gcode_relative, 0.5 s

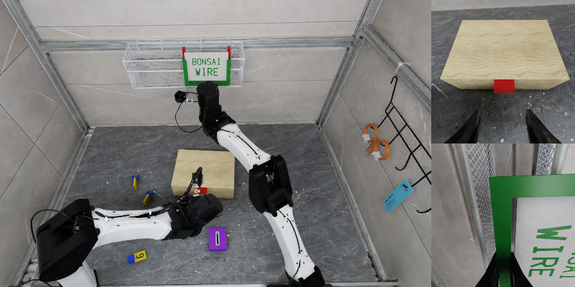R 641 -37 325, 100 0 -6, 6 -1 100, 15. L 288 -1 112, 79 -6 -61, -8 -100 0, 55. Camera -129 -58 885, 65 0 -76, -1 -100 -1

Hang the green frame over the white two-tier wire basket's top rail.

T1 G91 G1 X-1.8 Y0.5 Z-17.1 A-0.1 B-0.6 C0.0 S0.0
T2 G91 G1 X-0.9 Y0.1 Z-1.7 A0.1 B0.3 C-0.3 S56.4
